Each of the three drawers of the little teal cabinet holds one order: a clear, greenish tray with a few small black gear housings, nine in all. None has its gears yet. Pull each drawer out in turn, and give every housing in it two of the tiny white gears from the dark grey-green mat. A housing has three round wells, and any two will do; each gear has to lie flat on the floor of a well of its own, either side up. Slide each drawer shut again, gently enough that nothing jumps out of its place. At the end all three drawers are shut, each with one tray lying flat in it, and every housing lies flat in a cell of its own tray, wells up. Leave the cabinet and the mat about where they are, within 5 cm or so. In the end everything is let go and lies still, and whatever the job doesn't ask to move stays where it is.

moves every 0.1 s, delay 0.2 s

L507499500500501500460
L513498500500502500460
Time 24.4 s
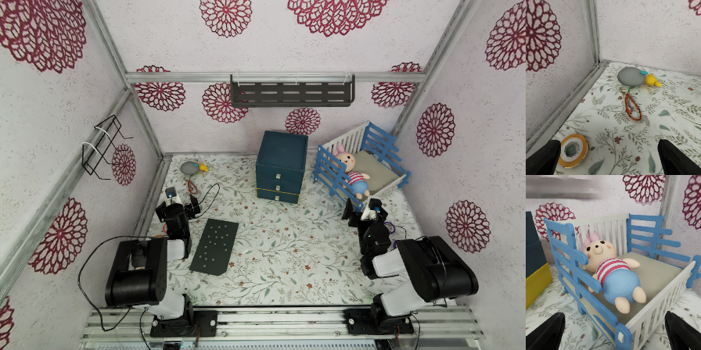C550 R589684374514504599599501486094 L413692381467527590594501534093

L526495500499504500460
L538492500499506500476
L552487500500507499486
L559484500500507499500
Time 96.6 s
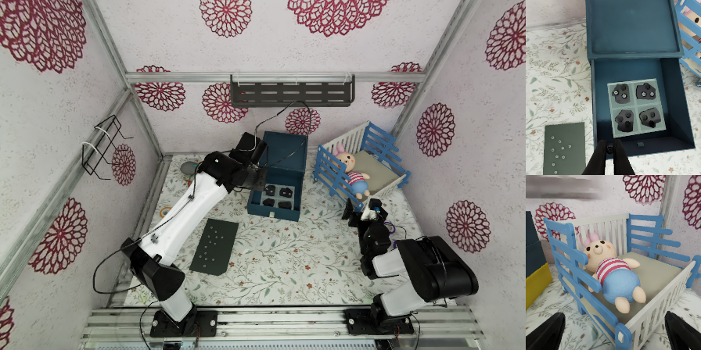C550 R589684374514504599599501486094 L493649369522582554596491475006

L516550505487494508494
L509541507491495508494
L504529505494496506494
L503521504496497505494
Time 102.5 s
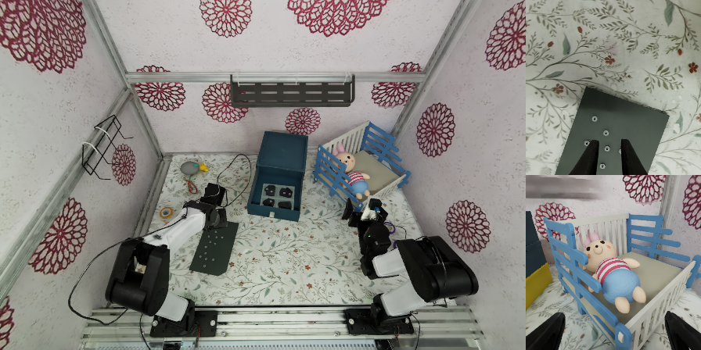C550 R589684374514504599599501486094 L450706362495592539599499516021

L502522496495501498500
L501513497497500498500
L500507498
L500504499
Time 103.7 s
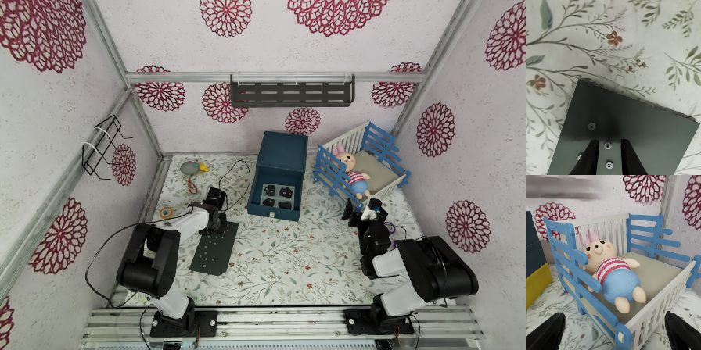C550 R589684374514504599599501486094 L450716361495595530599500517021

L499508496
L499508496498500499500
L500507496
L500505497
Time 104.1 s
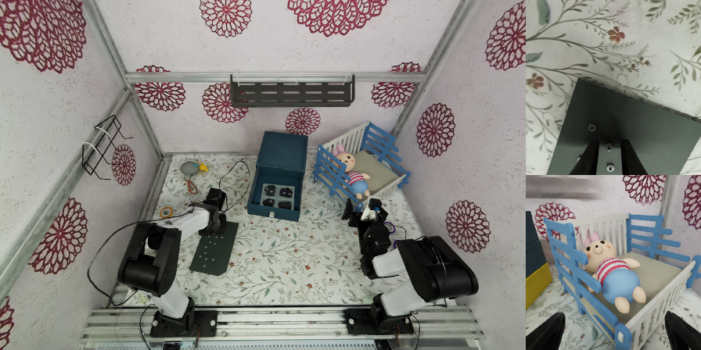C550 R589684374514504599599501486094 L449717360495596529598500517021

L500504497
L499504497
L499504497
L500504497
L500503497
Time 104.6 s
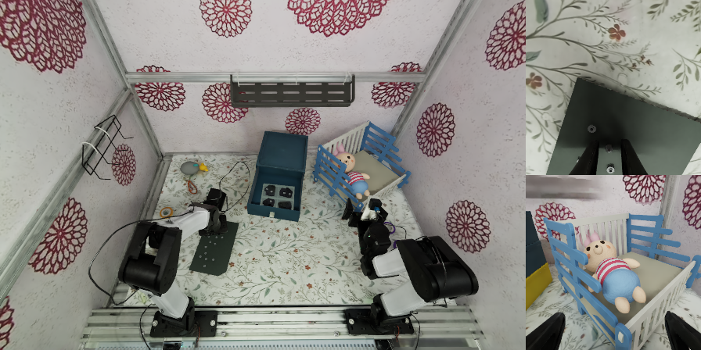C550 R589684374514504599599501486094 L449718360495596528598500517021

hold
hold
hold
hold
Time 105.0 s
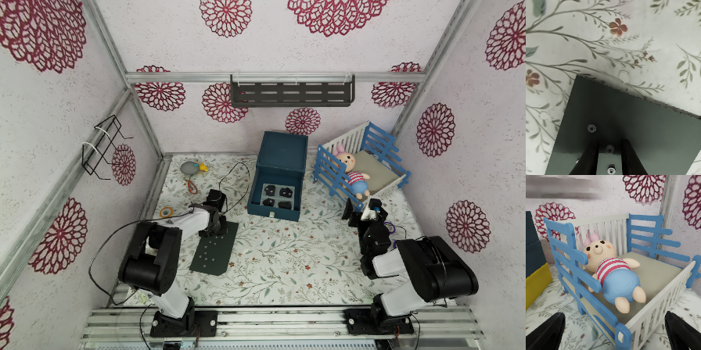C550 R589684374514504599599501486094 L449718360495596528598500517021

hold
hold
hold
L500494502501500499500
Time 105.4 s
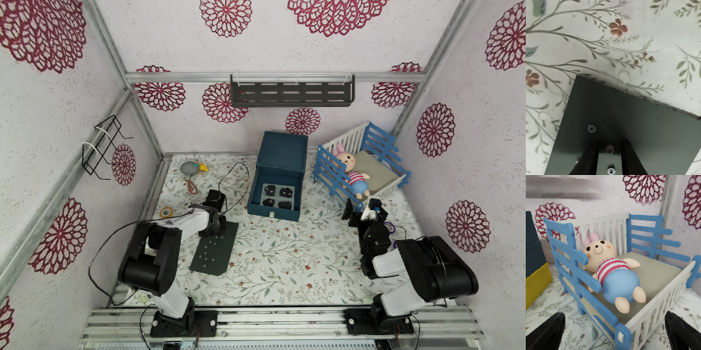C550 R589684374514504599599501486094 L449718360496596528598499518021

L501488504503500499500
L501478506507500498500
L502469509510501498500
L499469511510502498500
L496476512508504499500
L489483515505508501500
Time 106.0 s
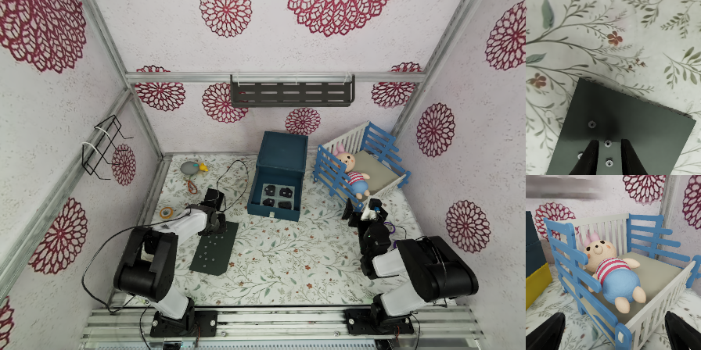C550 R589684374514504599599501486094 L450714361498594534598496517021

L486485519504512502500
L490490518503511502500
L496496515501509502500
L501505509498507502500
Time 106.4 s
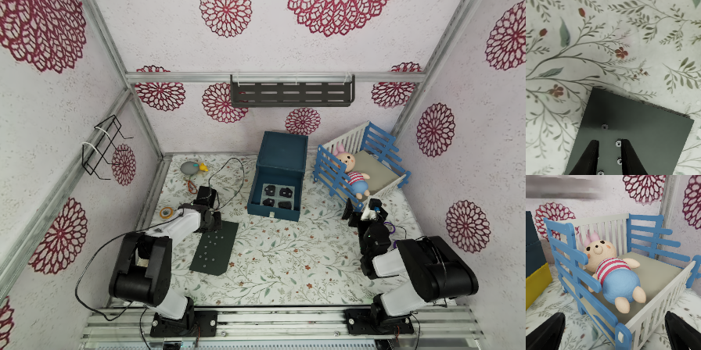C550 R589684374514504599599501486094 L445711363500593536599495513021

L502510505496505502500
L502505506498503501500
L502499508
L502494509
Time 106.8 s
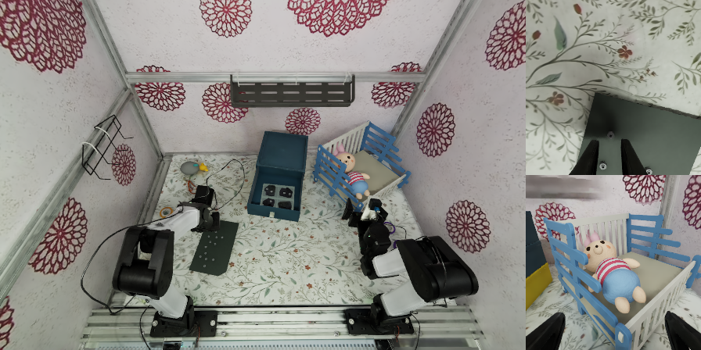C550 R589684374514504599599501486094 L444715363500595532600497508021

L502494510
L501494509
L501495509
L501496509501501501500
L501496508
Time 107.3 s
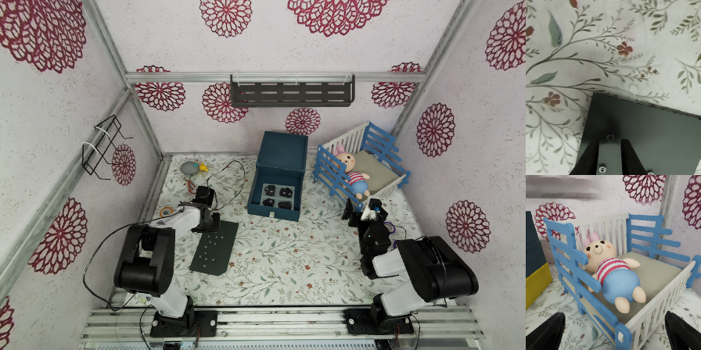C550 R589684374514504599599501486094 L444716363500595531600497507021

L500496508
L500495508
L500497507500501501500
L500500506
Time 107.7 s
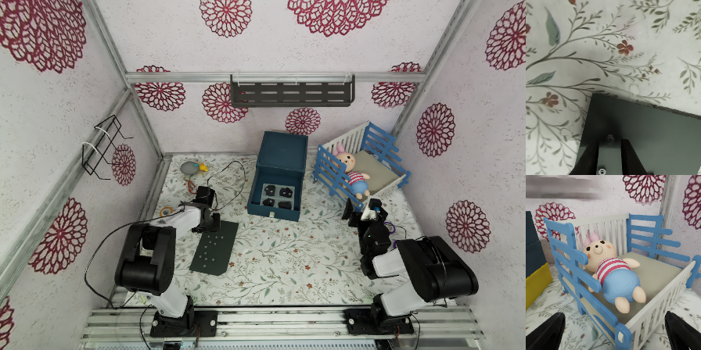C550 R589684374514504599599501486094 L444717363500595530600497507021

L500502506499501501500
L500502506499501501500
L500501506
L500500506500501501500
L500500506
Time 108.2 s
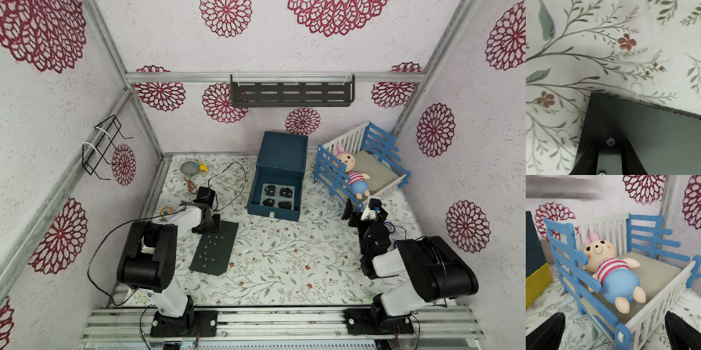C550 R589684374514504599599501486094 L444718362500596528600498507021

L500500506
L500500506
L500500506
L500500505
L500500502
hold
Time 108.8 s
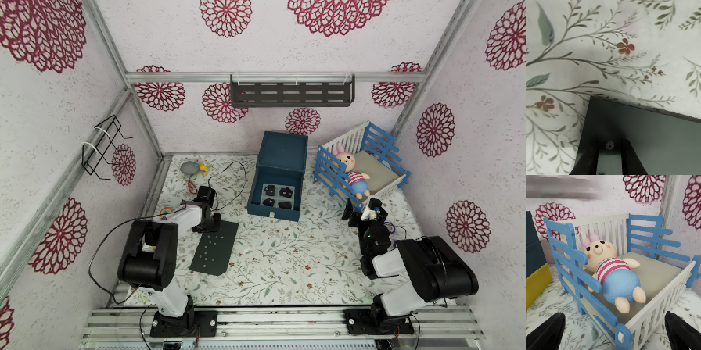C550 R589684374514504599599501486094 L444718363500596528600498507021

hold
hold
L500500500500500501478
L500500500499500501478
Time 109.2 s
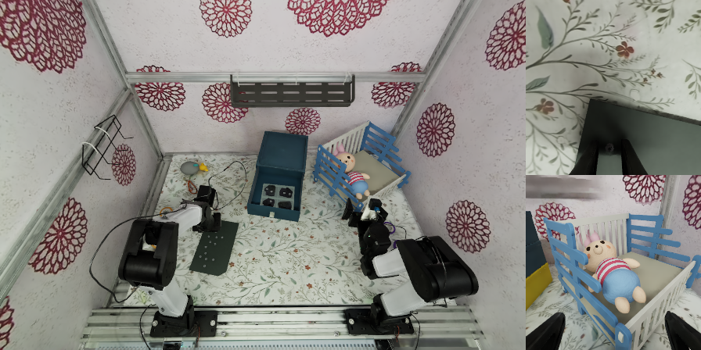C550 R589684374514504599599501486094 L445718364500596528600498506021

L500500499499500500493
L500500498499500500494
L501494500501500499494
L502488502504500499494
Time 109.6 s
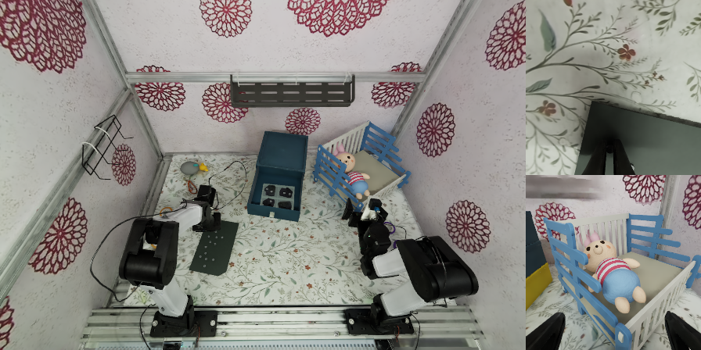C550 R589684374514504599599501486094 L444718364499596528600499507006

L502476505508500499494
L502465508512500498494
L507455514512500498494
L511454517511501498494
L520449521508502498494
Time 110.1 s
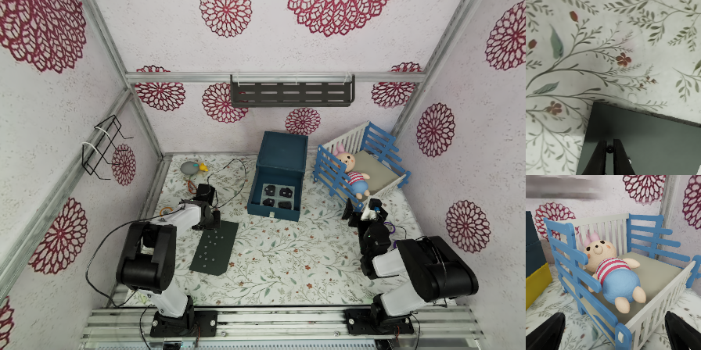C550 R589684374514504599599501486094 L444714366500594534600498507006

L526443522507502498494
L531434519507502498494
L533432515506502498494
L533435505503502499494
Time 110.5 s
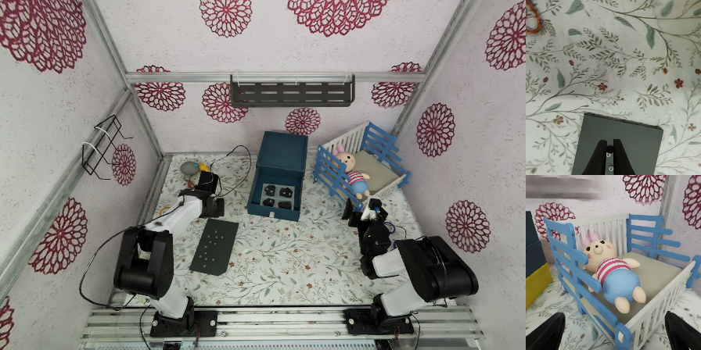C550 R589684374514504599599501486094 L451699374503590543600496502006

L532437500502502499494
L532440492501501499494
L532442487500501499494
L533448480499502498494
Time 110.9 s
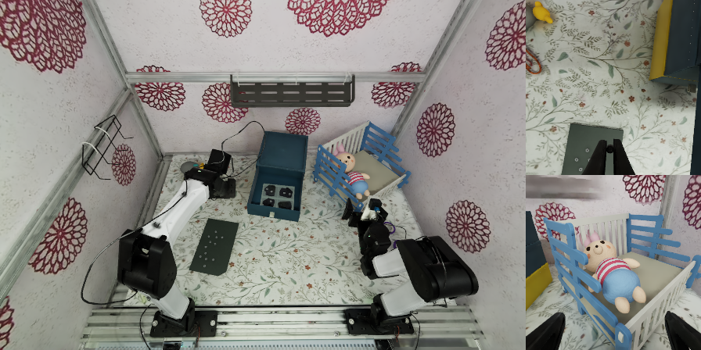C550 R589684374514504599599501486094 L464676380508586550600493495006

L534453476499503498494
L537467471496504499494
L540478469495504499494
L539497472492504501494
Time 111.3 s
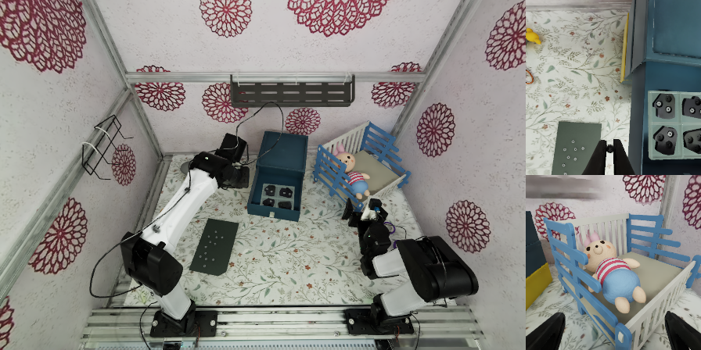C550 R589684374514504599599501486094 L478658377514584552599490488006

L535511476491503502494
L528528485489501505494
L523538491488499507494
L515539498489498507494
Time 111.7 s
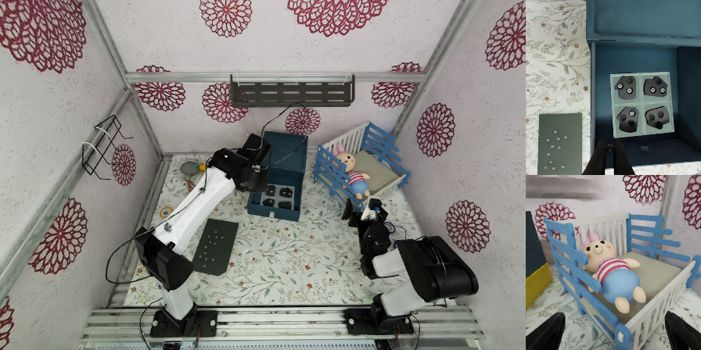C550 R589684374514504599599501486094 L493657369518588544598490480006

L508536503491497507494
L502524504495497505494
L501515503497497503494
L500504501
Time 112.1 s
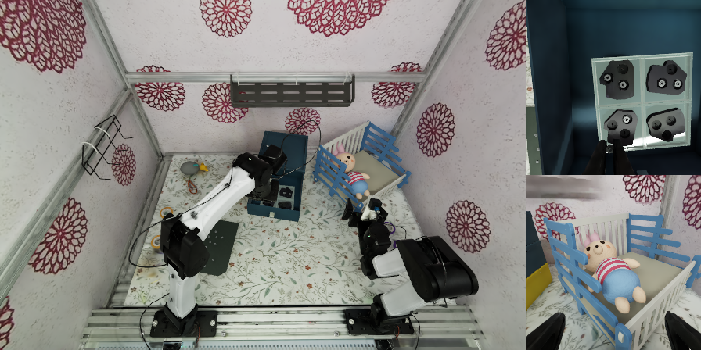C550 R589684374514504599599501486094 L498673369510595531598496480006

hold
L500497500
L500497500501499500494
L500498500
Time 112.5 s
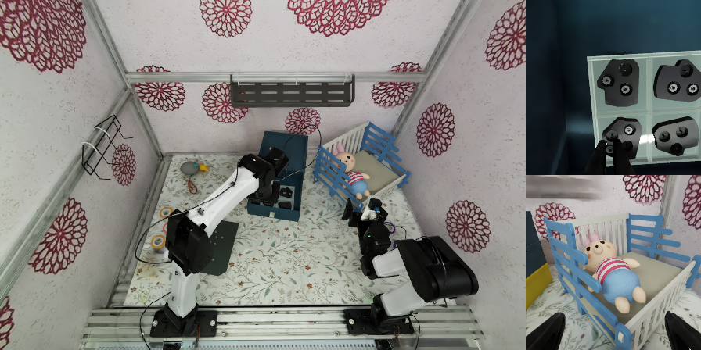C550 R589684374514504599599501486094 L499676369508596528598498481006

hold
L501499500
L501499500500499501494
L501500500
hold
L500499499
L501500499500499501494
L501501499
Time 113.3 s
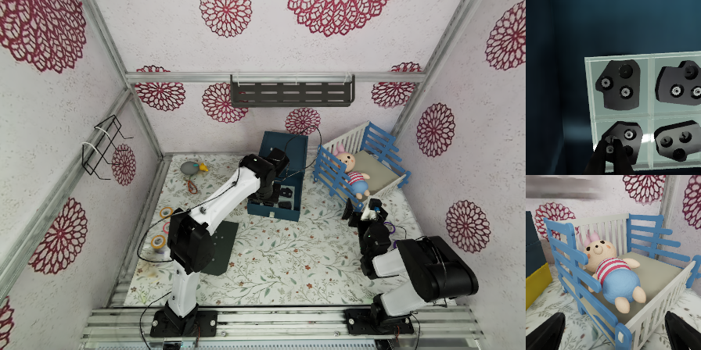C550 R589684374514504599599501486094 L499678369507596527598498481006

L501501499
hold
L500497499
L500497499
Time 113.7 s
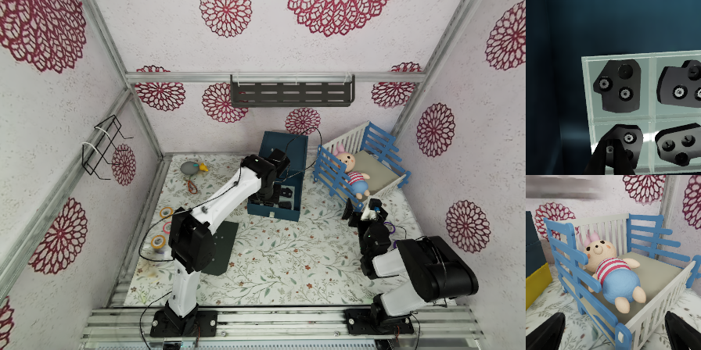C550 R589684374514504599599501486094 L499679369506596526598499481006

L500497499
L500497499
L499497499
L499497500
L499497500
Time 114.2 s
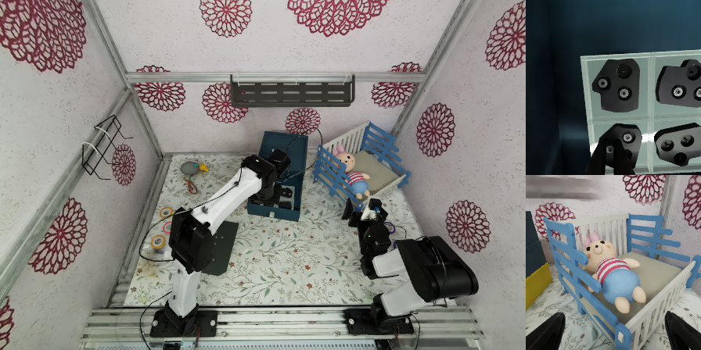C550 R589684374514504599599501486094 L499679369506596527598499481006

L499497500
L499497500
L499497500
L499498500
L500497500
L500499500500500500514
L500500500500500500509
L500500500500500500506
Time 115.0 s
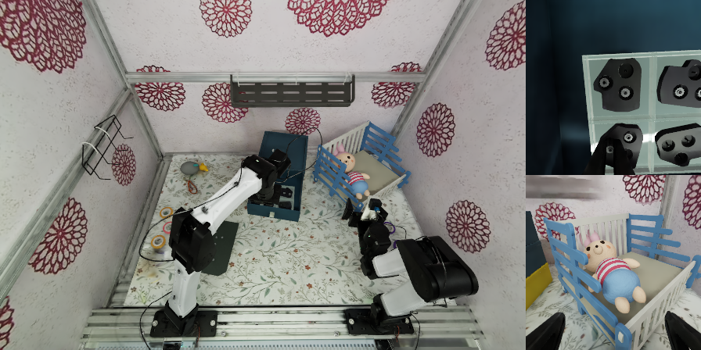C550 R589684374514504599599501486094 L499679369505596527598500482007

hold
L499495499502500499500
L499489499503500498500
L497476497506500496500
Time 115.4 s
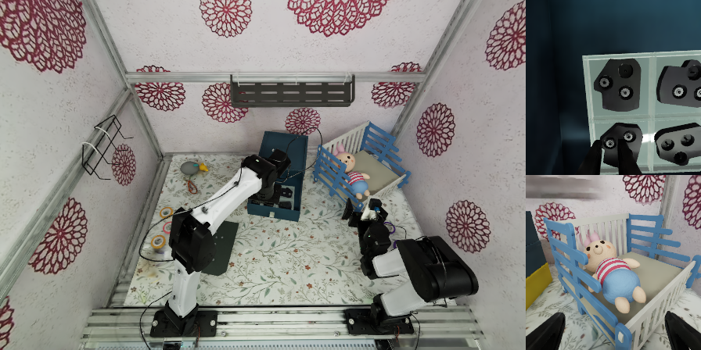C550 R589684374514504599599501486094 L499679369505596527598499482015

L496463495508500493500
L491448493512501490500
L486441492515502489500
L477447495516503491506
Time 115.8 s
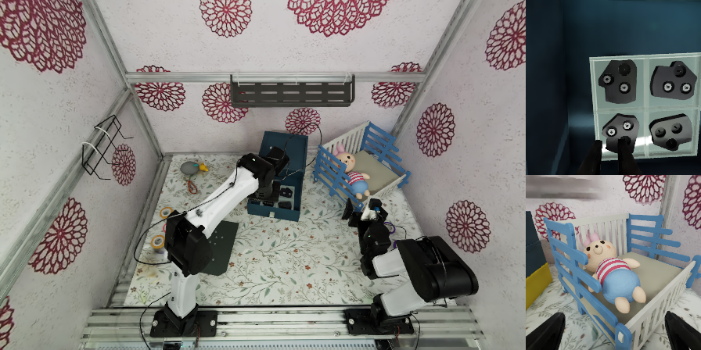C550 R589684374514504599599501486094 L498672369509594532598497482015

L471459500517505493506
L461479509517507498500
L456492515517508502500
L459509518515511506500
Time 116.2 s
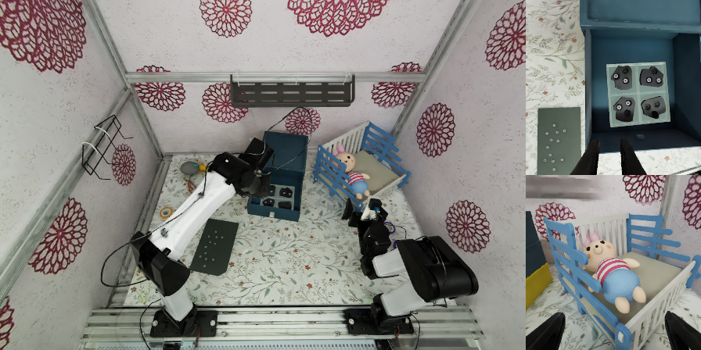C550 R589684374514504599599501486094 L490655365518587546597491480020

L465518519513513508500
L471535517509516510500
L474546515505518511500
L476556509502521511500
